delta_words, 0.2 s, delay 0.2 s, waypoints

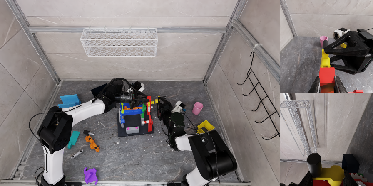R 107 678 512, -33 -2 94, 1 100 2, 45. L 35 654 511, 96 24 11, 11 1 -99, 22. Camera 873, 0 76 65, 100 0 0

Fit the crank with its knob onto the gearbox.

R left 3 down 4 near 3 ccw 1 close 45 L right 2 near 3 tipaway 0 close 22
